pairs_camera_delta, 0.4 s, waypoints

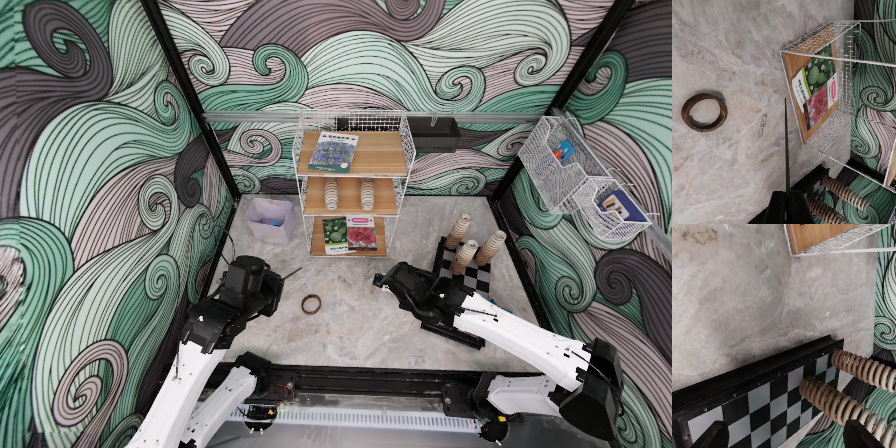R 221 169 765, 18 -4 98, 26 -96 -9, 65. L -146 151 712, 26 -8 96, 23 -96 -15, 3. Camera 897, -2 -62 -79

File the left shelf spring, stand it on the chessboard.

R: position x=-60 y=-45 z=+7 rotation rx=+9.8 ry=-8.2 rz=+13.9 grip=+1 | L: rotation rx=-0.1 ry=+0.0 rz=+0.0 grip=-3
